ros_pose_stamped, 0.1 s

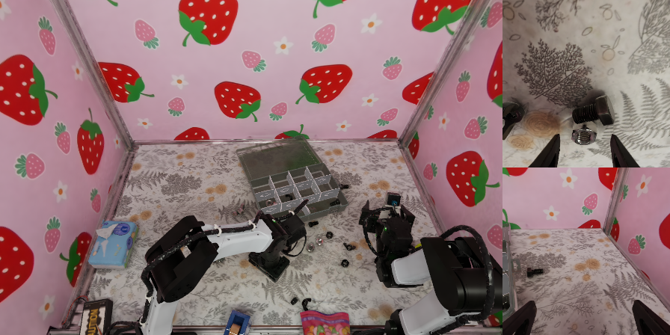R 359 -353 115, 93 -29 -22, -27 -96 12, 96. L 197 11 27, 0 -1 -100, -65 -76 1, 51. Camera -124 46 900, 64 1 -77, 0 -100 -2
right_pose: {position: {x: 0.3587, y: -0.3533, z: 0.1151}, orientation: {x: 0.778, y: -0.070, z: 0.610, w: 0.131}}
right_gripper: {position: 0.0956}
left_pose: {position: {x: 0.1974, y: 0.0106, z: 0.0266}, orientation: {x: 0.938, y: -0.346, z: -0.001, w: 0.005}}
left_gripper: {position: 0.0508}

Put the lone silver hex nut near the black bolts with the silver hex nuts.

right_pose: {position: {x: 0.3587, y: -0.3533, z: 0.1153}, orientation: {x: 0.778, y: -0.071, z: 0.611, w: 0.131}}
left_pose: {position: {x: 0.1993, y: 0.0086, z: 0.0168}, orientation: {x: 0.939, y: -0.344, z: -0.001, w: 0.004}}
left_gripper: {position: 0.0507}
